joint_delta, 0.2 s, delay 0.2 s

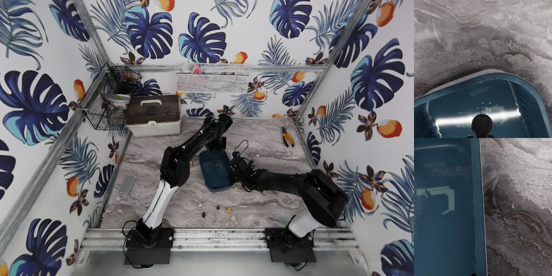R joints 43 92 42 -4 14 29, 302 -81 53, 58 21 -79, 20 -97 -11, 5. L joints -38 136 132 -74 -5 -32, 412 7 114, 20 -5 -98, -10 -99 3, 11. Camera -127 58 887, 62 0 -78, 0 -100 0

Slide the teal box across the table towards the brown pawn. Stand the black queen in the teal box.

R499474487495512513496 L499502501488485489495
